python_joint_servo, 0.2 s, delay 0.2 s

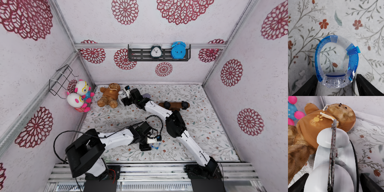R joints 44 156 139 -13 -5 10, 509 207 92, 57 66 -49, 67 -72 -18, 80. L joints -52 92 43 -19 18 35, 160 16 22, -1 -48 -88, -100 2 0, 62. Camera -58 59 799, 64 -1 -77, -1 -100 0
right.servo_j([0.763, 2.729, 2.427, -0.228, -0.081, 0.171])
right.gripper.move(0.080)
left.servo_j([-0.909, 1.606, 0.758, -0.329, 0.316, 0.614])
left.gripper.move(0.062)

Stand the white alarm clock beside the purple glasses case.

right.servo_j([0.760, 2.718, 2.420, -0.226, -0.091, 0.171])
right.gripper.move(0.042)
